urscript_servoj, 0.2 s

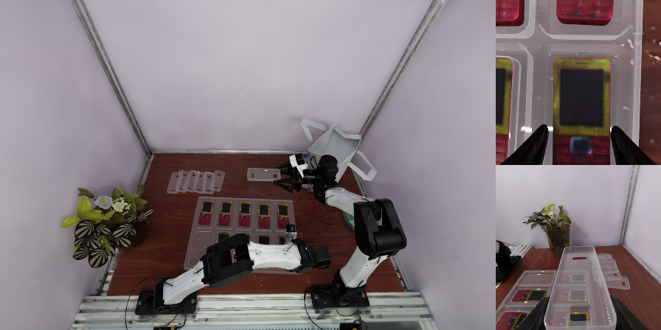R joints 8 99 56 45 -79 2, 365 -90 260, 6 100 -1, 100 -6 -2, 55. L joints -79 134 103 -54 -28 -76, 155 -138 17, 47 0 -89, -5 -100 -3, 62. Camera -127 56 903, 65 -5 -76, -4 -100 3
servoj([0.1388, 1.7314, 0.9748, 0.7793, -1.3820, 0.0392]) # right
rq_move(107) # right
servoj([-1.3869, 2.3356, 1.7963, -0.9384, -0.4808, -1.3236]) # left
rq_move(86) # left

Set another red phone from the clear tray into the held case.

rq_move(218) # right
servoj([-1.3867, 2.3621, 1.7955, -0.9313, -0.4758, -1.3240]) # left
rq_move(113) # left
